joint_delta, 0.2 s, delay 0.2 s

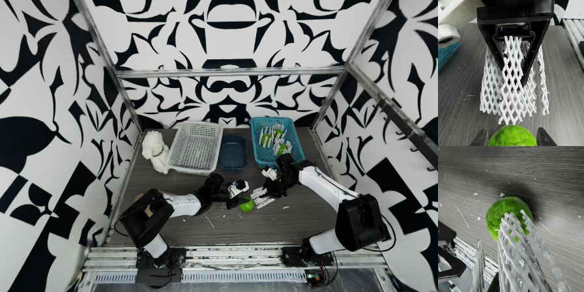R joints 16 85 58 -58 -36 14, 225 -137 112, -9 58 -81, 4 -81 -58, 20. L joints -45 93 37 33 34 14, 220 -58 121, 12 -93 -35, -99 -13 0, 38. Camera -127 63 907, 63 0 -78, -1 -100 0

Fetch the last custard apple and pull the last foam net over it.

R500500500500500500499 L485547532519487492499
